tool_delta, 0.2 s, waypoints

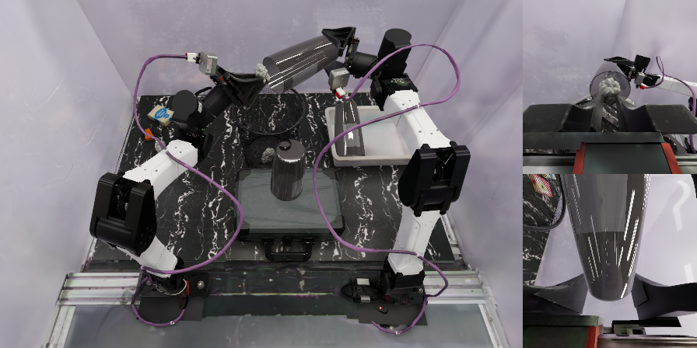R 158 485 683, -92 2 40, -1 -100 3, 77. L -17 479 558, 73 -37 57, 49 -28 -82, 26. Camera 855, -2 86 51, 100 2 0

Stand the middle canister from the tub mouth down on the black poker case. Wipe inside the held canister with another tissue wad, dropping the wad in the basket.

R492492508500501499459 L495491502502502498474
